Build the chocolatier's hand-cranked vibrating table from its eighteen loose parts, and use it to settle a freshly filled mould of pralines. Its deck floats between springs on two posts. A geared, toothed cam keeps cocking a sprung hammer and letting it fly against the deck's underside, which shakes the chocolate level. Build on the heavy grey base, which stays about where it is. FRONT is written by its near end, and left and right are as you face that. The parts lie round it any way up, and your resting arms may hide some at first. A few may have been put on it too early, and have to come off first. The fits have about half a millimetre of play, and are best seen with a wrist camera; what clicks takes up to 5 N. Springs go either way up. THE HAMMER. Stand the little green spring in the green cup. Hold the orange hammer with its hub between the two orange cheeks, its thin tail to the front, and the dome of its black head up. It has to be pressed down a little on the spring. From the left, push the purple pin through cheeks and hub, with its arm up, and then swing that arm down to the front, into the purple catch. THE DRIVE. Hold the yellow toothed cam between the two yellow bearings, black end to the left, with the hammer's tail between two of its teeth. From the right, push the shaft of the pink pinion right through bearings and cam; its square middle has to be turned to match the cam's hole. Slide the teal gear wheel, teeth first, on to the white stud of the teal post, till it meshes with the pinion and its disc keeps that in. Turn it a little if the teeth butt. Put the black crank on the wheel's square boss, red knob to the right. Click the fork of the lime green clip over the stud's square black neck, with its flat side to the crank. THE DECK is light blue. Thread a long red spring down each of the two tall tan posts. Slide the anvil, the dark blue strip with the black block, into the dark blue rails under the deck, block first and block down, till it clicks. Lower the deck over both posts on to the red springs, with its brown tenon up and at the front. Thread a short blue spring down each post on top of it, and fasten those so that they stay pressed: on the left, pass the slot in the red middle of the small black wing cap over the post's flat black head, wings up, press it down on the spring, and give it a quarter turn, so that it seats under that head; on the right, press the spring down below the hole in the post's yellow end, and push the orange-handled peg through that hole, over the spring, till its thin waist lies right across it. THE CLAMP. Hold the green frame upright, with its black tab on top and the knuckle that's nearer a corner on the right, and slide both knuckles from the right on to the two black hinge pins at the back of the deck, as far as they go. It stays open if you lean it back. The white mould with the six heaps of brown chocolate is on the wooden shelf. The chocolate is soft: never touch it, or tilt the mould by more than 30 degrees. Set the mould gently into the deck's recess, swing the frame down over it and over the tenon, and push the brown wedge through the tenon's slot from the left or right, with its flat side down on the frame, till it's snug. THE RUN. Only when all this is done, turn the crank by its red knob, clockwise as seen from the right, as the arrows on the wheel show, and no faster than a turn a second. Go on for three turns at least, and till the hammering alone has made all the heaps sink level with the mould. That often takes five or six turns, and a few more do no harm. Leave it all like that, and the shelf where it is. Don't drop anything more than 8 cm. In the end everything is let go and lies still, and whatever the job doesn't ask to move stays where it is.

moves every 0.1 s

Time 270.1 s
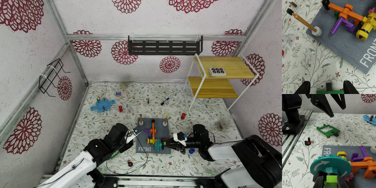C550 R534681314403522503503498600021 L485674323535575556550535421043

hold
hold
hold
R507503497497499499500
R514505494493499498500
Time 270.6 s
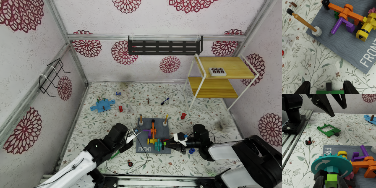C550 R535681314403523503503499600021 L485674323535575556550535421043

R522505500493500496500
R527504504494501495500
R529506515495503492500
R529507522495504490500
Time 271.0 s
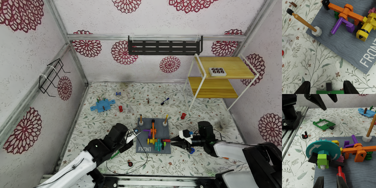C550 R544681319404528508508501600021 L485674323535575556550535421043

R524509518495503490500
R523511518493503489500
R524515519492504488500
R525515526493505486500
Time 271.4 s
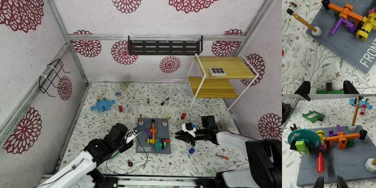C550 R551682328408537512514503599021 L485674323535575556550535421043

R527514528494505485522
R527514529494505485522
R527514527494506486512
R527513528494506486500
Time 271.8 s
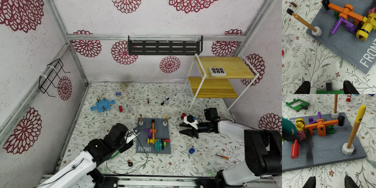C550 R560684339414548518521503598043 L485674323535575556550535421043

R527513529494506486500
R527511532495506486500
R528511533495506486500
R529512532495506486500
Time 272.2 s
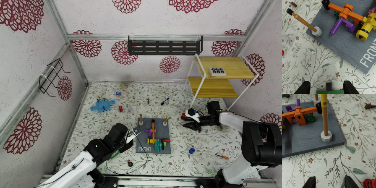C550 R568685351422558522528501596043 L485674323535575556550535421043

R528512531494506487500
R520511519494505490500
R517509516495504492500
R515509514495504493500
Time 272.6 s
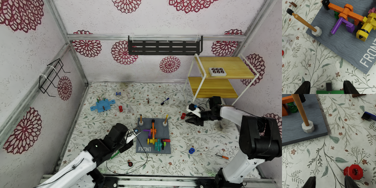C550 R574687358428565525532499595043 L485674323535575556550535421043

R515508517496504493500
R514507515496504494500
R512507512496503495500
R509506509496503496500
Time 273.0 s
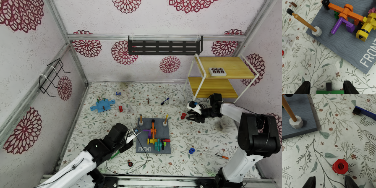C550 R578687363432568527535498594043 L485674323535575556550535421043

R508506508496503497500
R507505507496502497500
R507504509497502498500
R507504509497502498500
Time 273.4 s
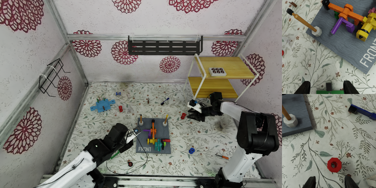C550 R579687366433569528536497593043 L485674323535575556550535421043

R506505508497502498500
R504505505497502498500
R504505503497502499500
R503505502497502499500
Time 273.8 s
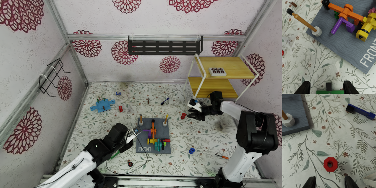C550 R580687367434570528536497593043 L485674323535575556550535421043

R503505502497502499500
R503505502497502499500
R503505502497502499500
R503504502497501499500
R502503501
hold
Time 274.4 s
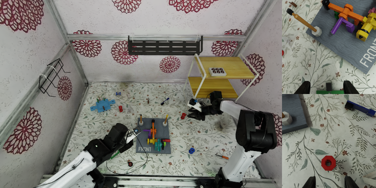C550 R580688367435571528537498593043 L485674323535575556550535421043

hold
hold
hold
hold
